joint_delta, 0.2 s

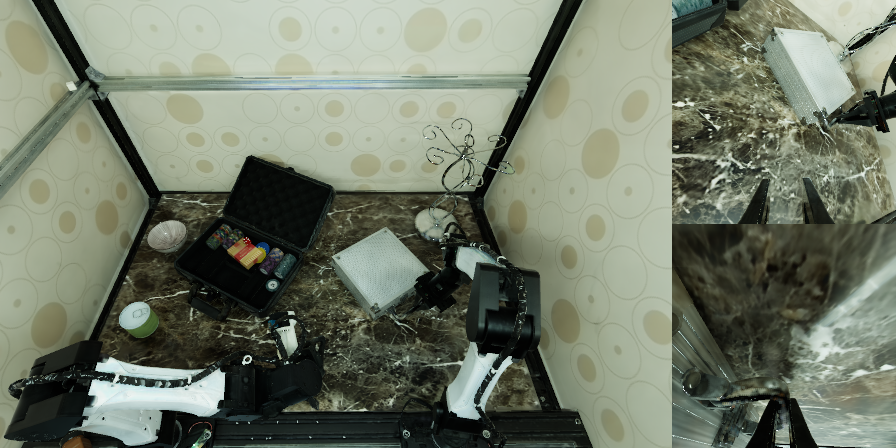R joints -8 107 66 -56 -21 45, 299 -292 27, -6 39 -92, -83 -53 -16, 10. L joints -84 81 41 -5 -43 -77, 162 -20 132, 74 -42 -52, -5 -81 58, 24. Camera -120 -54 892, 64 -1 -77, -1 -100 1

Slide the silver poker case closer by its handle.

R496525540527497521490 L500500500500500500499
